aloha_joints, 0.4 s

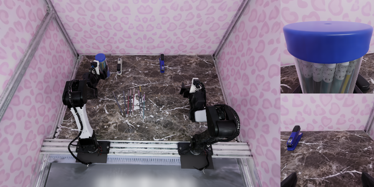R joints 2 88 16 63 5 0, 381 -302 120, 98 -4 -18, -4 -100 1, 92. L joints 6 122 51 70 22 0, 531 298 121, 96 -27 -2, -27 -96 0, 63. Camera -163 -3 963, 49 3 -87, 2 -100 -2
[0.111, 2.129, 0.891, 1.228, 0.379, -0.001, 0.68, 0.039, 1.533, 0.271, 1.102, 0.081, 0.003, 1.00]

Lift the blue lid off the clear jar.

[0.083, 2.022, 0.816, 1.192, 0.697, 0.006, 0.23, 0.129, 1.519, 0.423, 0.934, -0.124, -0.035, 1.00]
